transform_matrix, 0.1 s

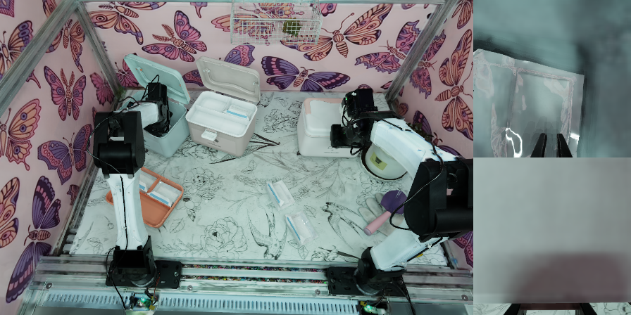R 399 -269 129, 48 -1 -88, -1 -100 1, 42. L 530 366 26, 47 27 -84, 84 -42 34, 7. Camera -161 37 842, 56 3 -83, 4 -100 -1
right matrix: 0.877 -0.012 0.479 0.399 -0.006 -1.000 -0.013 -0.269 0.480 0.008 -0.877 0.129; gripper: 0.042
left matrix: 0.261 0.843 0.470 0.530 0.866 -0.419 0.272 0.366 0.426 0.336 -0.840 0.026; gripper: 0.007

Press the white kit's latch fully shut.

right matrix: 0.786 -0.019 0.617 0.404 -0.016 -1.000 -0.010 -0.268 0.618 -0.002 -0.787 0.131; gripper: 0.000
left matrix: 0.240 0.858 0.455 0.524 0.846 -0.415 0.335 0.376 0.476 0.304 -0.825 0.049; gripper: 0.025
